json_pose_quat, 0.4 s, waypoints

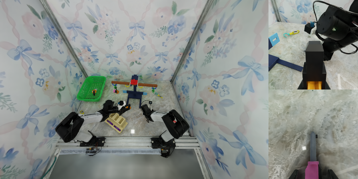R 296 -208 16, 63 -16 -76, -24 -97 0, 38. L 251 1 164, 25 -95 -21, -97 -25 -1, 21. Camera -121 -56 898, 63 0 -78, 0 -100 0
{"right": {"position": [0.296, -0.208, 0.016], "rotation": [0.042, 0.931, -0.113, 0.344], "gripper": 0.038}, "left": {"position": [0.251, 0.001, 0.164], "rotation": [0.381, 0.614, -0.480, 0.498], "gripper": 0.021}}

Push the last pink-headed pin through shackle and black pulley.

{"right": {"position": [0.295, -0.207, 0.015], "rotation": [0.040, 0.934, -0.106, 0.339], "gripper": 0.036}, "left": {"rotation": [0.381, 0.615, -0.479, 0.498], "gripper": 0.011}}
